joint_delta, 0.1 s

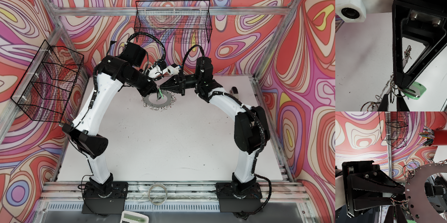R joints 25 108 87 21 -79 90, 346 34 343, -23 97 -1, -2 -1 -100, 2. L joints -28 104 129 -83 14 25, 336 72 340, 32 -46 -83, -84 -55 -2, 9. Camera -184 -1 937, 56 2 -83, 1 -100 -2

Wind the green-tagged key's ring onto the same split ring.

R500500500500500500498 L499498510504498500499
